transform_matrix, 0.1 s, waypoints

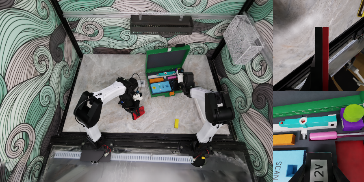R 444 -211 59, 69 25 -68, 20 -97 -15, 44. L 172 65 106, -43 -42 -80, -25 -79 55, 18. Camera -159 45 956, 50 3 -86, 3 -100 -1
right matrix: 0.699 0.200 0.687 0.444 0.034 -0.969 0.246 -0.211 0.715 -0.148 -0.684 0.059; gripper: 0.044
left matrix: 0.867 -0.248 -0.433 0.172 -0.438 -0.794 -0.421 0.065 -0.240 0.555 -0.797 0.106; gripper: 0.018

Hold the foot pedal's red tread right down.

right matrix: 0.699 0.193 0.689 0.449 0.023 -0.969 0.248 -0.216 0.715 -0.157 -0.681 0.056; gripper: 0.031
left matrix: 0.868 -0.251 -0.429 0.172 -0.438 -0.796 -0.418 0.065 -0.236 0.551 -0.800 0.106; gripper: 0.000
